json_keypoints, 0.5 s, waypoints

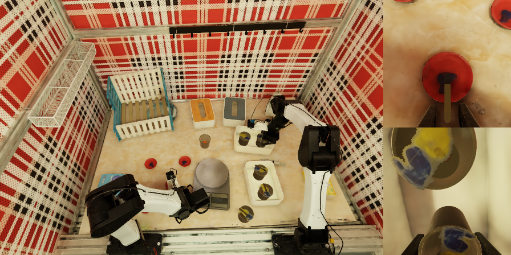R 455 -253 49, 4 23 -97, 97 -24 -1, 53. L 197 169 16, 62 25 -75, 37 -93 -1, 23. Camera -128 67 885, 62 3 -79, 1 -100 -3
{"right": {"points": [449.9, -280.6, 166.1, 419.5, -244.4, 49.9, 490.5, -261.8, 48.9]}, "left": {"points": [122.7, 138.7, 105.0, 204.7, 148.9, 15.3, 188.8, 189.0, 15.7]}}

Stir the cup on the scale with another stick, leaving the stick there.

{"right": {"points": [434.8, -266.4, 251.0, 405.3, -228.9, 135.8, 469.6, -249.3, 132.5]}, "left": {"points": [122.7, 138.8, 105.0, 204.7, 148.7, 15.3, 188.8, 189.1, 15.8]}}
